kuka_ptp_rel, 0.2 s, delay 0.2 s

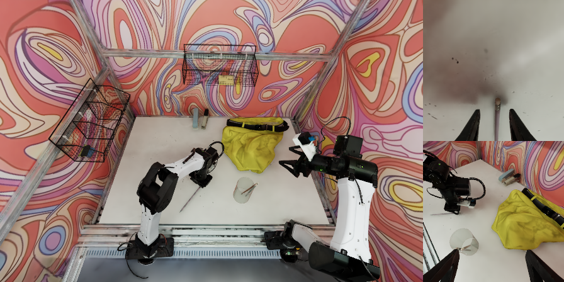R joints -23 62 81 -77 -52 -52, 240 -263 333, 61 60 -52, 70 -71 -1, 79. L joints -40 117 84 -62 -1 0, 276 83 26, -7 7 -100, -63 -78 -1, 34. Camera -97 57 899, 60 -5 -80, -6 -100 1

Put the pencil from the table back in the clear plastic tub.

R: PTP_REL {A1 0.04, A2 0.06, A3 0.09, A4 0.06, A5 0.01, A6 0.05}
R: GRIP(80.0)
L: PTP_REL {A1 0.08, A2 0.37, A3 0.45, A4 -0.38, A5 0.17, A6 0.08}
L: GRIP(34.2)
